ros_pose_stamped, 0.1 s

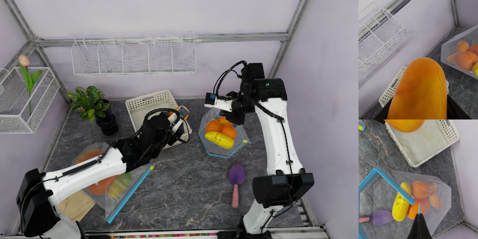R 363 -229 308, 39 38 -84, 92 -23 33, 1. L 358 -51 291, 87 -37 -32, -49 -73 -48, 57. Camera -121 -60 875, 63 -1 -77, -3 -100 -1
right_pose: {position: {x: 0.3627, y: -0.2290, z: 0.3083}, orientation: {x: -0.731, y: -0.620, z: -0.284, w: 0.018}}
right_gripper: {position: 0.0012}
left_pose: {position: {x: 0.3576, y: -0.0508, z: 0.2906}, orientation: {x: -0.724, y: 0.368, z: -0.583, w: 0.038}}
left_gripper: {position: 0.0567}

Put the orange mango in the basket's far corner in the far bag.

right_pose: {position: {x: 0.3625, y: -0.2290, z: 0.3082}, orientation: {x: -0.731, y: -0.620, z: -0.283, w: 0.018}}
right_gripper: {position: 0.0000}
left_pose: {position: {x: 0.2887, y: -0.0758, z: 0.3063}, orientation: {x: -0.659, y: 0.500, z: -0.552, w: 0.107}}
left_gripper: {position: 0.0520}
